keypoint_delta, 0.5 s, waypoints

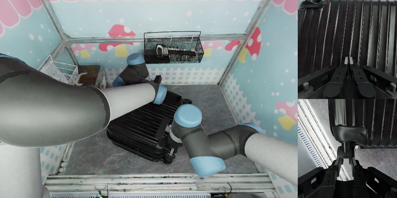R 105 639 228, -3 100 2, 42 -1 91, 22. L 19 649 505, 29 95 -9, -32 1 -95, 1. Camera 880, 0 78 63, 100 1 0

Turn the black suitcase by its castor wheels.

R500510498498501496502501504 L500500500501500504498500496
